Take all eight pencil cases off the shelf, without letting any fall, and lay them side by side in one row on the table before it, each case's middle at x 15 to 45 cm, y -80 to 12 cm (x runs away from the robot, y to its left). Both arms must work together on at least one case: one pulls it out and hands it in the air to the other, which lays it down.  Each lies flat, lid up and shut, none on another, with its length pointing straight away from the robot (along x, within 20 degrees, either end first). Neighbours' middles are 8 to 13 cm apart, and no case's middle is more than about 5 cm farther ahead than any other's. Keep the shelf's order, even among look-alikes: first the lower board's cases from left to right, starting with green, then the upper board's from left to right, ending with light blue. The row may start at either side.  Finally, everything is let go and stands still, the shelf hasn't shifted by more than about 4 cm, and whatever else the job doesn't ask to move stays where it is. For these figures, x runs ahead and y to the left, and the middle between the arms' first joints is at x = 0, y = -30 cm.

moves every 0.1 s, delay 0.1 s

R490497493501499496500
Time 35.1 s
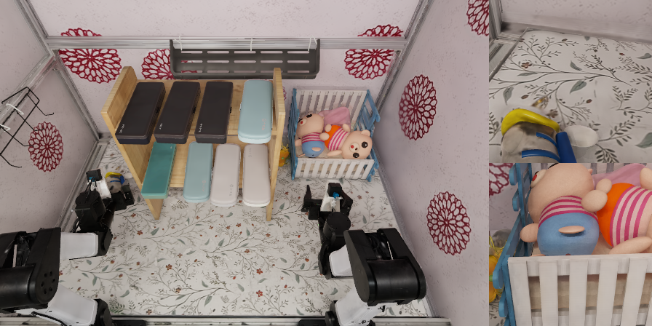C551 R558685376507508599600500493092 L388691384481528594598498521092

R480494485502497492500
R471490478503496488500
R469485474505497486500
R471485475506499485500
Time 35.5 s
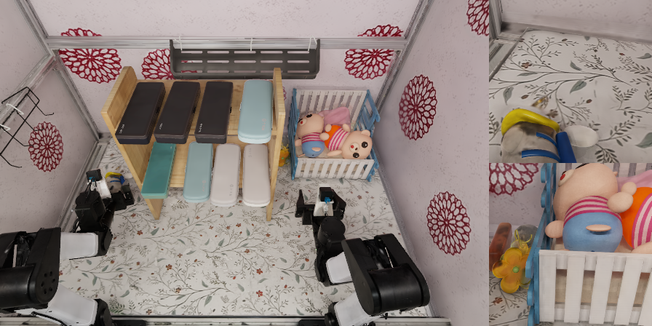C551 R550684372501506600600494500092 L388691384481528594598498521092

R473488474505500483500
R476489474505501482500
R478487475506501482500
R478489475505501481500
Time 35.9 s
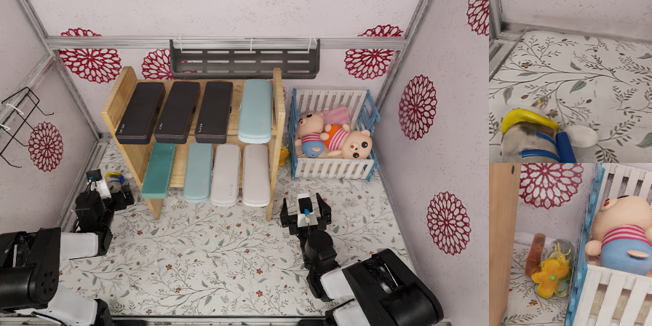C551 R537680363493500600598479507092 L388691384481528594598498521092

R477491475505501480500
R481493478504502481500
R481494478504502480500
R481493477505501479500
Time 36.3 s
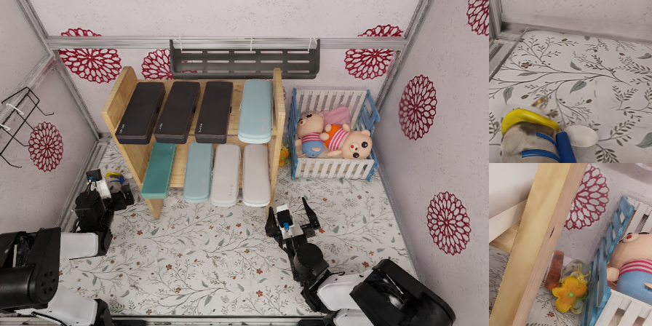C551 R525675355486495599591460510092 L388691384481528594598498521092

R485494481504501482500
R484493481505501480500
R480492479506501479500
R484494484505500483500
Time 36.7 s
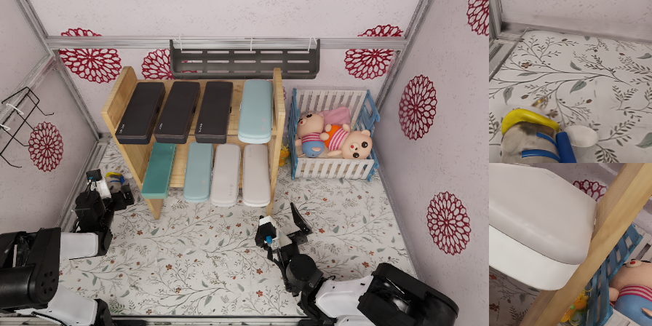C551 R517674348481493598582445512092 L388691384481528594598498521092

R483490485506500482500
R481488485507500481500
R473486481508497478500
R471487481508496477500
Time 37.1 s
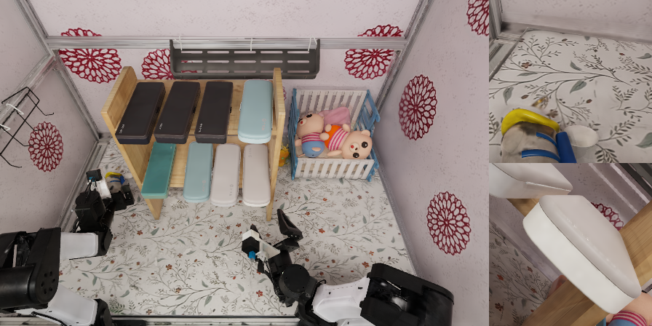C551 R508672341472492596567427513092 L388691384481528594598498521092

R469489485508497475500
R464490488508497474500
R473495493506498480500
R471497497505498481500
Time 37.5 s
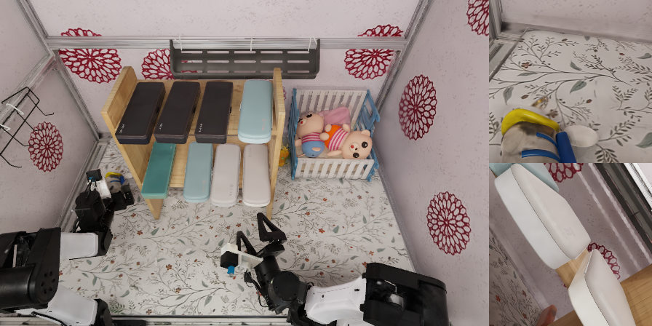C551 R497668336464491593550414511092 L388691384481528594598498521092

R467497498505498481500
R461494498504497482500
R457494499504496483500
R457496501504496483500
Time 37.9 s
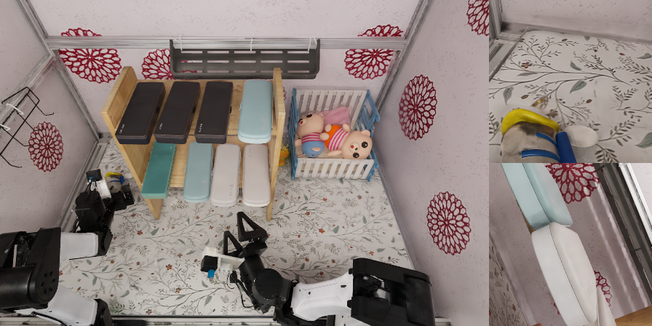C551 R488666336461492592538408508092 L388691384481528594598498521092

R453498502504496482500
R465500500503496486500
R465499501503496487500
R462499503502496488500
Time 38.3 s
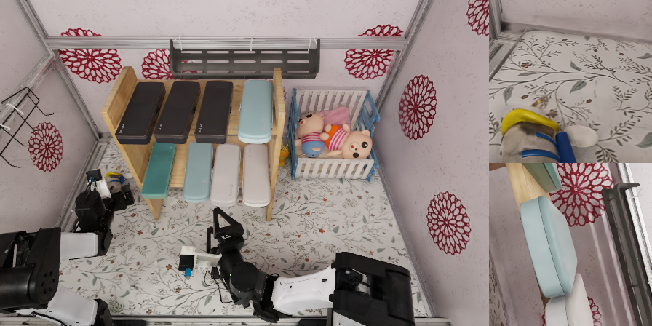C551 R476664337458494591525403505092 L388691384481528594598498521092

R453497506503495487500
R464498504502496490500
R466500505502496490500
R464500507502497489500
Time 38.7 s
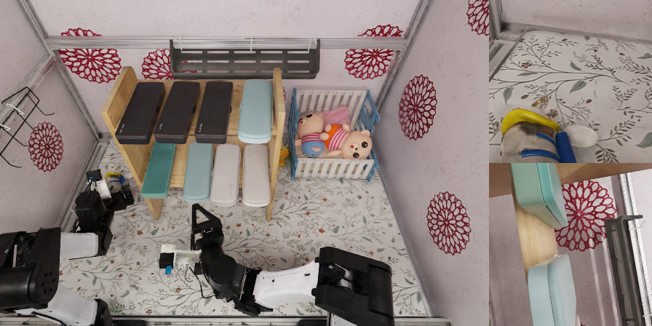C551 R464662339454496589516401504092 L388691384481528594598498521092

R455498510502497489500
R466500507501497491500
R467502509501497491500
R466503512501498491500
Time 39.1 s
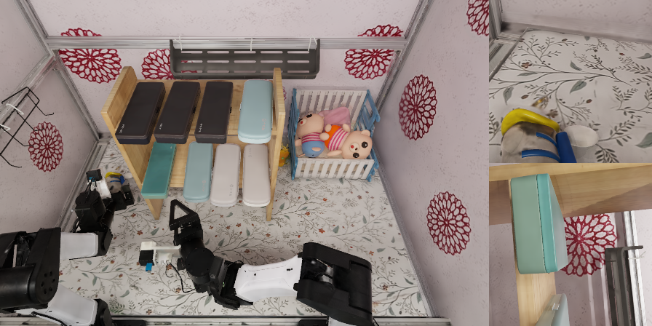C551 R452660341451498587509400502092 L388691384481528594598498521092

R462501515501498491500
R465504522501498492500
R469508527501498492500
R478510524501499494500
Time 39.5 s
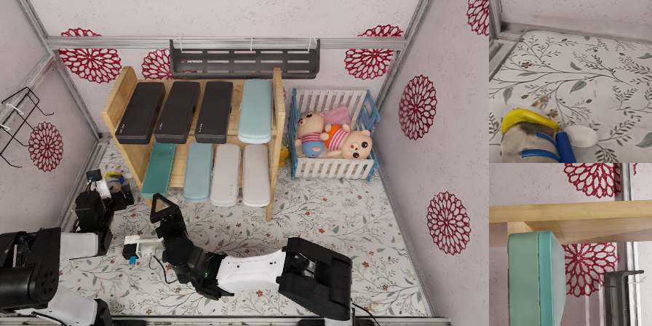C551 R440660347450499586503400501092 L388691384481528594598498521092

R484512524500499495500
R488511521500498496500
R488507522
R490507520
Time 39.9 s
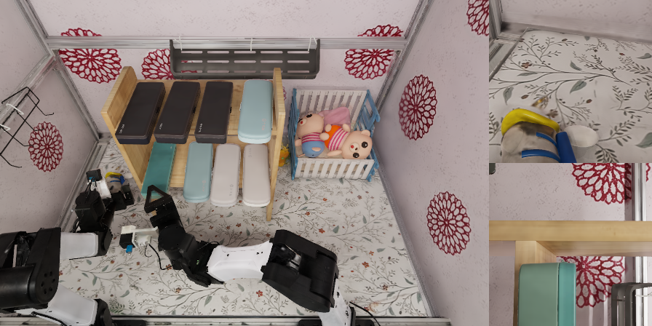C551 R437662354450501586499400501092 L388691384481528594598498521092

R491507516
R491506513
R492505511
R493504511
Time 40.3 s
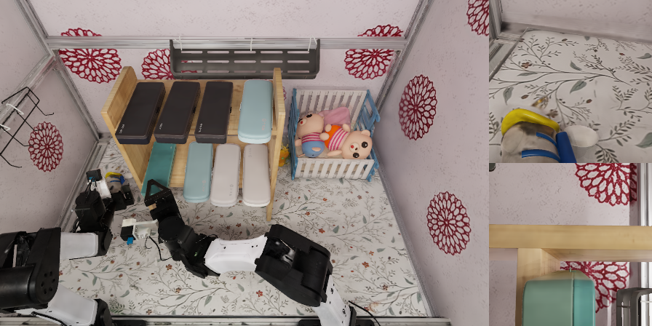C551 R435664359449501586499400501092 L388691384481528594598498521092

R494505511
R494505511
R494505511
R495504508
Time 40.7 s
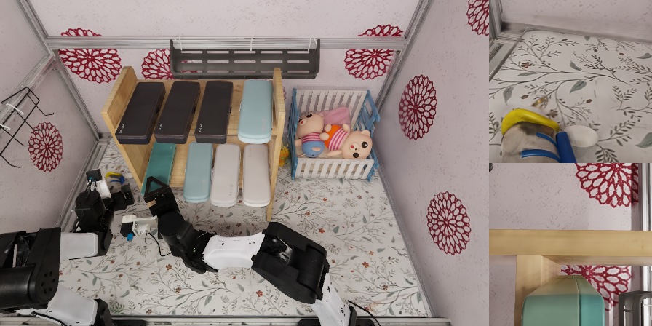C551 R434665362449501586499400501092 L388691384481528594598498521092

R496504505
R497503503
R497503503
R497503503
R497503503
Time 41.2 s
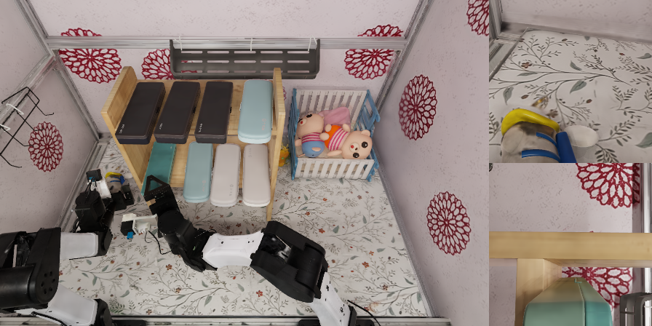C551 R434665362448501586499400501092 L388691384481528594598498521092

R498503503
R499503502
hold
hold
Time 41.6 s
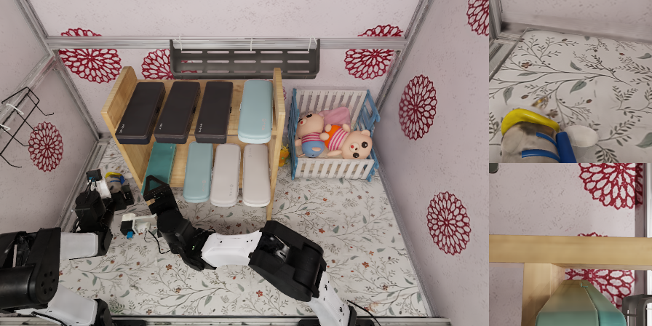C551 R433666363449502586498400501092 L388691384481528594598498521092

hold
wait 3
R500499500500500501460
R500499500500500501460
R500499500500500501460
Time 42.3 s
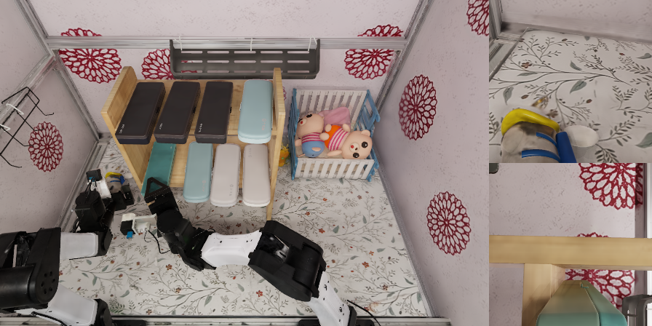C551 R433666363449502586498400501062 L388691384481528594598498521092

R500500500500500501460
R500499500500500501460
R500501500500500500475
R500500500500500500475
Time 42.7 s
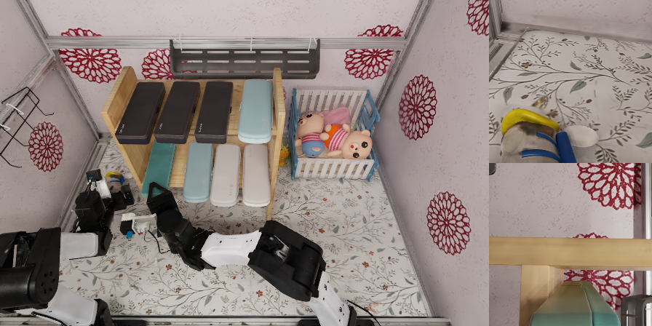C551 R433665363448501586498400501026 L388691384481528594598498521092

R501500500500501500475
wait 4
R500489498
R501477497
R502465494
R505454490
R508450481 L499496497498500500500
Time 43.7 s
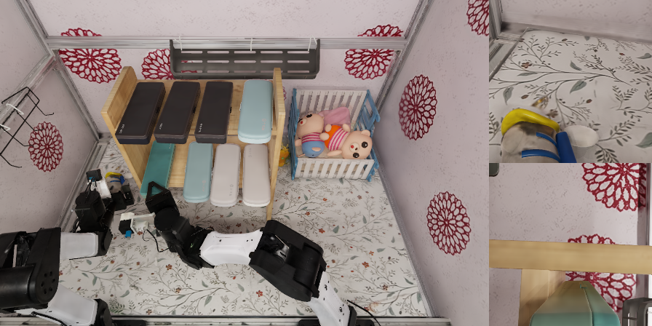C551 R432664363449505586494400502026 L388691384481528594598498521092

R510449473501500504490 L499492494497500499500
R509457464502500505490 L498486490495500499500
R509468461501500504490 L497481489495500499500
R512479461 L496480488493500499500
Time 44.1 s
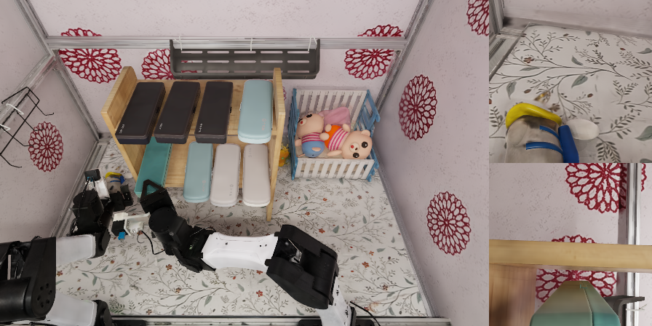C551 R433653354447502585497400501026 L388687381480531593598498521092

R514485462 L497482486490500498500
R517485460 L498483483488501498500
R518483457501502503490 L499483480487501497500
R519483458501501504490 L501483477485501497500
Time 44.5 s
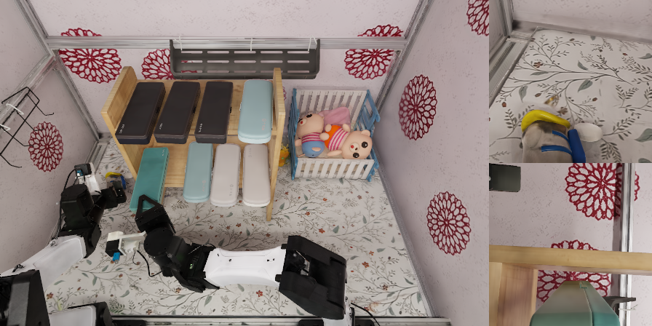C551 R434654343447504585494400501026 L387679378480535592598498522092

R519484460501500505490 L502484475484501497500
R517488467500498505490 L504483473484501497500
R515491471500497506490 L504483470483501497500
R512494476500494506490 L507480467483501497500
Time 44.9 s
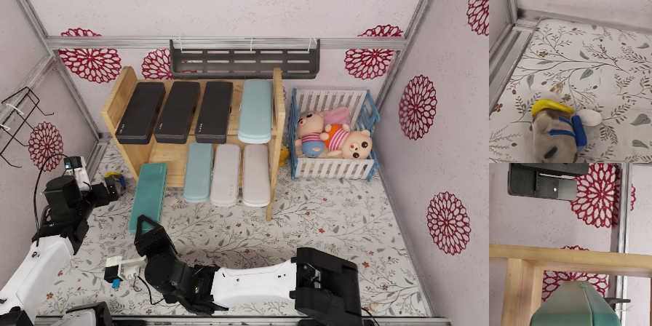C551 R436655330444505583492400501026 L387670372481544588598498522092

R509497479500493507490 L509478465483501497500
R507492486500494507490 L508487472486501498500
R504491487500494508490 L511489471487501498500
R502492487500493508490 L515489469487501498500
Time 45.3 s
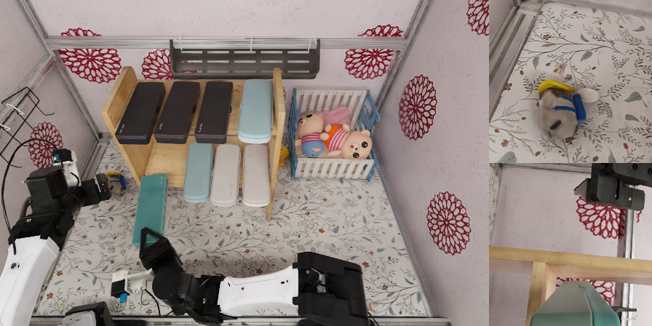C551 R438660326440506580491400501026 L389661364483555582598498522092

R502494487500493508490 L517483470489501498500
R500501486500493507490 L521478469492499498500
R498506485500494507490 L523481468491498499500
R497507486500495506490 L519489472492497499500
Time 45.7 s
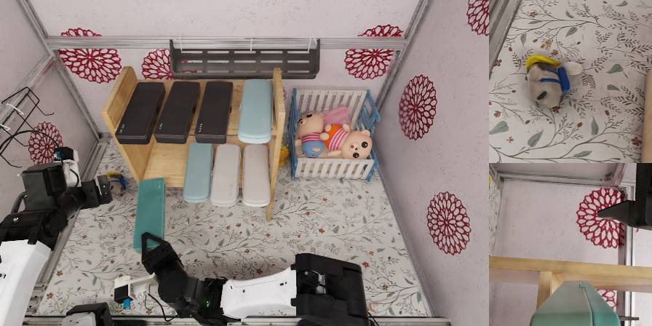C551 R438662323436505577493400500026 L396654357487561578598498518092

R495516486500496505490 L520497473490495499500
R495521487500496504490 L523504472489494499500
R496519488500497504490 L523504474489495499500
R498516489500498504490 L522510477489494499500
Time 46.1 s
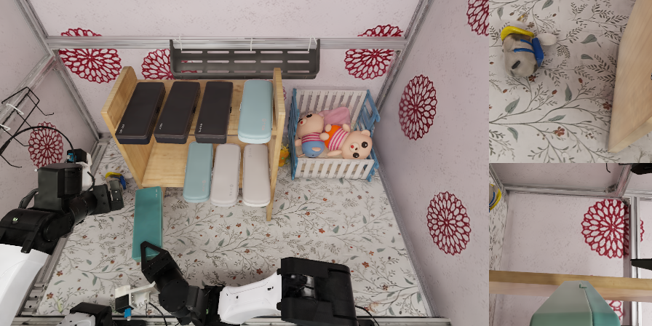C551 R436671320434505575493400500026 L409652350491568573599498513092

R498512490500498506490 L520516479488492499500
R498511490500499506490 L524521479488492500500
R500507493500499505490 L514513484492492500500
R501506494500500504490 L510513488493492500500
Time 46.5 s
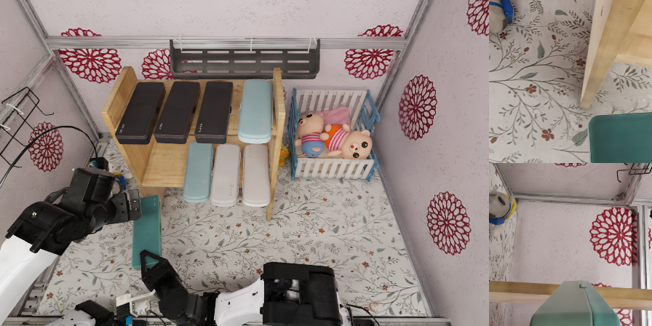C551 R434677318432504573494400500026 L420659344493577563599499513092

R502503495500500505490 L508513490493492500500
R502504494500501504490 L512513490494494500500
R502505494500501503490 L512513491494495500500
R503502495500501503490 L505508493496495501500
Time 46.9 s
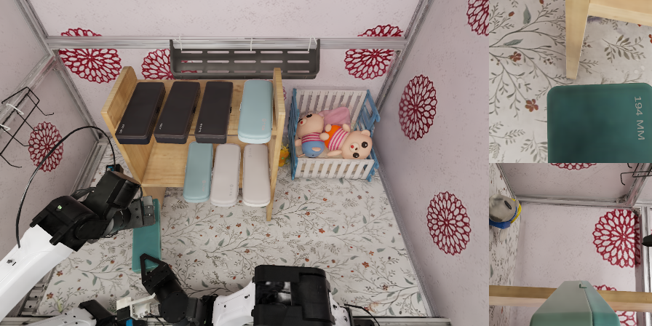C551 R433679317432503574495400500026 L425664342492582557599498517092

R503500496500501504490 L502507494497495501500
R503500497500501504490 L501507495497496502500
R502501496500501503490 L501507496497496502500
R502501496 L500508496497497503500
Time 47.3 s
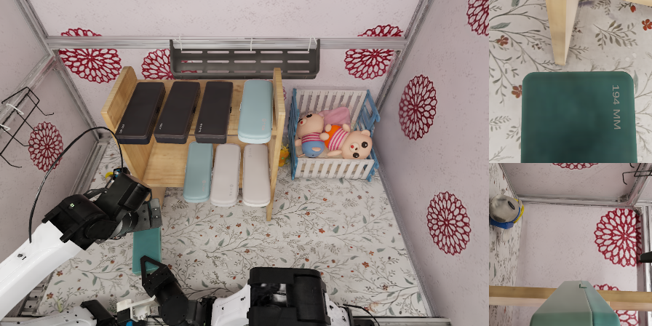C551 R433681317433503574496400500026 L428665341492583555598497518092

R502500496 L500507495497497503500
R502499496500500503490 L500507495497498503500
R502499496500500503490 L499508495496498503500
R502499496 L497507495497498503500
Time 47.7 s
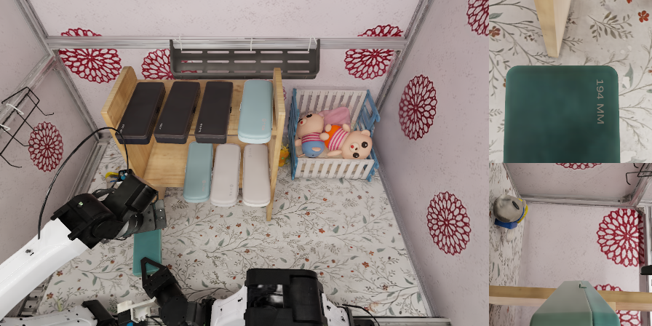C551 R433682317433503574496400500026 L430667341492584553598497519092

R502498496 L496505495497498503500
R502497496 L495504495498498503500
R502496496 L494504496498498503500
R502496496 L494504496498499503500
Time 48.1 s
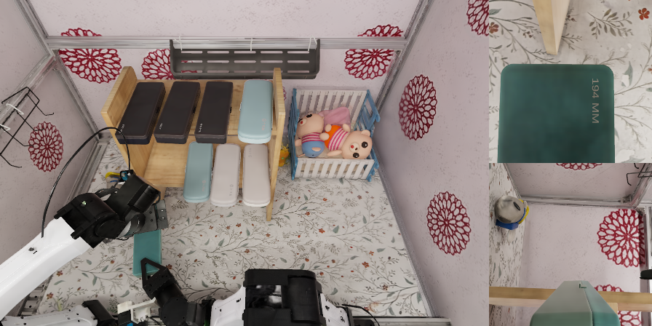C551 R433683316433502574496400500026 L431668341492585553598497520092

R502497497 L494504496498499504500
R502498499 L495503496498499503500
R503500500 L495503497498499503500
R502500501 L496502498
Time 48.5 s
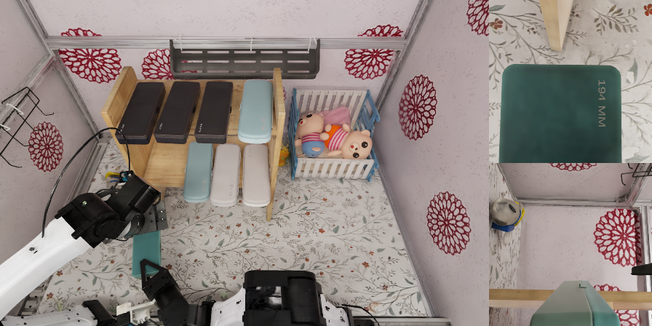C551 R433682316433501574498400500026 L430668340490585551598499521092

L498501499
hold
hold
hold
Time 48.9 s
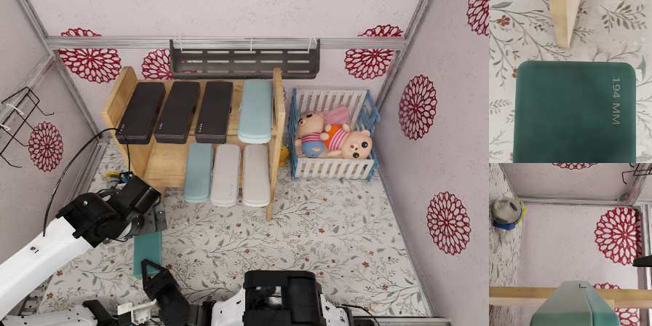C551 R433682316433501574498400500026 L429669340489586551598500521092

hold
L501509501
L501517501
L501523502
L503519504503501498500
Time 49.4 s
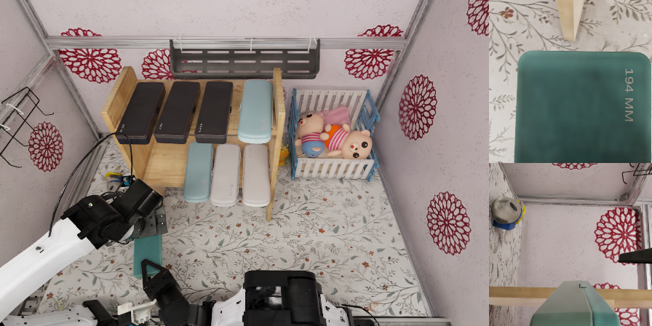C551 R433682316433501574498400500026 L428674339487587548598503521092

L505513506505501496500
L505508506505501496500
L506501507505501496500
L505500506504501497500
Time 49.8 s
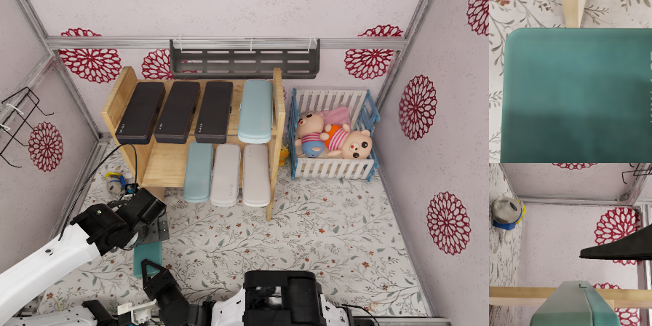C551 R433682316433501574498400500026 L428680338486587548598504521092

L505501506504501497500
L504504504503501498500
L503505504503501498500
L503504504503501497500
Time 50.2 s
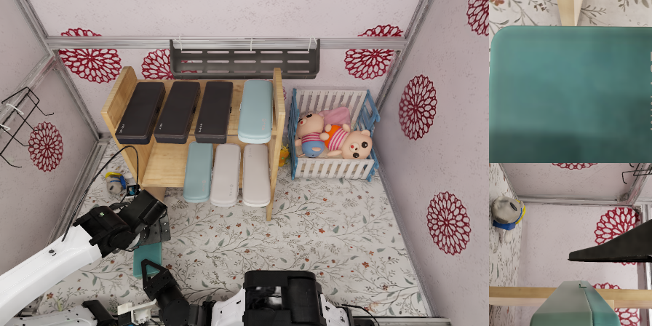C551 R433682316433501574498400500026 L428682339487587548598503521092

L503502504503501497500
L504498505504500497500
L504496505503501497500
L503495504503501498500
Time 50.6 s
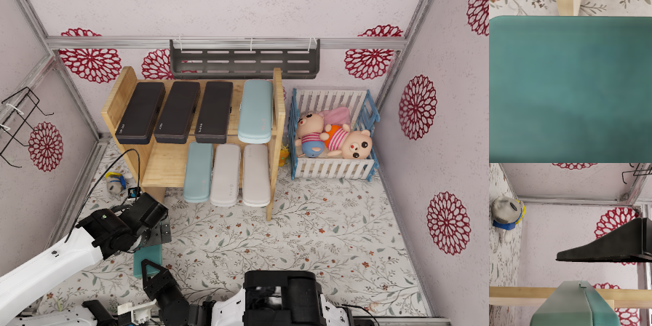C551 R433682316433501574498400500026 L429684339487586549598503521092

L503496503503501498500
L503496503503501498500
L502496503
L501497502
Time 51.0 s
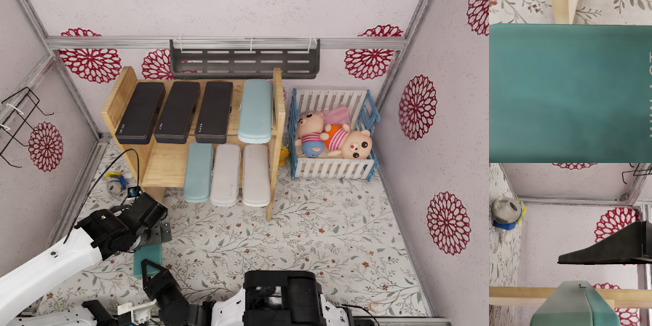C551 R433682316433501574498400500026 L429684340489585551598500521092

hold
hold
L500500500500500500460
L500501500499500500460
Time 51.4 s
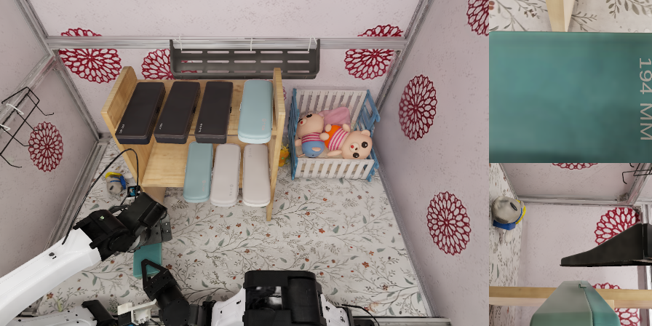C551 R433682316433501574498400500026 L429683340489585551598500520073

L500501500499500500460
L499501500500500500460
L500501499500500500460
L500501499500500500460
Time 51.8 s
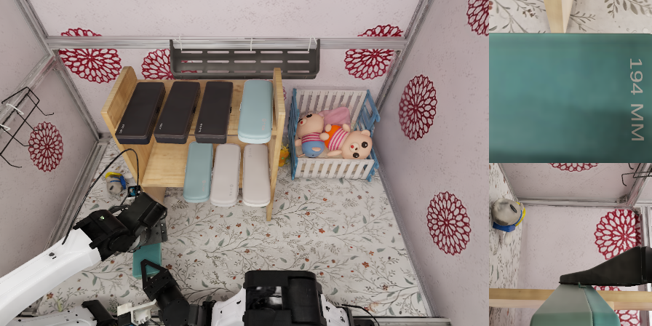C551 R433682315432501574498400500026 L430683340490585551598500520069

R500500500500501500540
R501500500500501500540
R501500501500501500540
R500501500500500500528
